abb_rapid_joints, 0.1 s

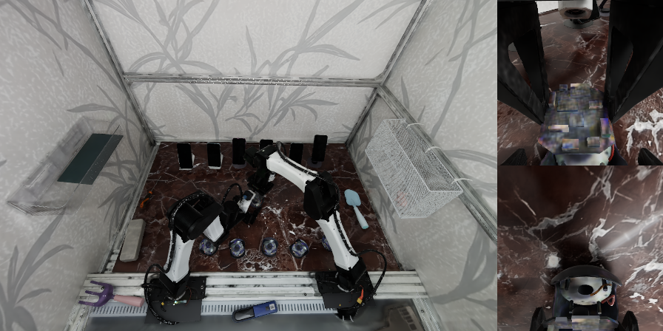R joints 37 137 124 -78 -10 80, 350 -3 60, -12 12 -98, -68 -73 -1, 43. L joints -40 117 28 71 3 1, 323 18 32, 68 -66 -32, -69 -72 0, 84. Camera -122 76 854, 63 -5 -78, -4 -100 3
T_ROB_R: MoveAbsJ [37.2,136.9,123.8,-78.0,-9.6,80.3], vmax, fine, tool0;
T_ROB_R: g_MoveTo 42.8;
T_ROB_L: MoveAbsJ [-39.7,116.7,27.6,70.8,3.5,1.4], vmax, fine, tool0;
T_ROB_L: g_MoveTo 83.9;

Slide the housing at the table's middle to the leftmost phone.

T_ROB_R: MoveAbsJ [37.2,136.9,123.8,-78.0,-9.5,80.4], vmax, fine, tool0;
T_ROB_R: g_MoveTo 37.2;
T_ROB_L: MoveAbsJ [-40.0,118.8,28.3,72.7,2.8,1.1], vmax, fine, tool0;
T_ROB_L: g_MoveTo 83.2;
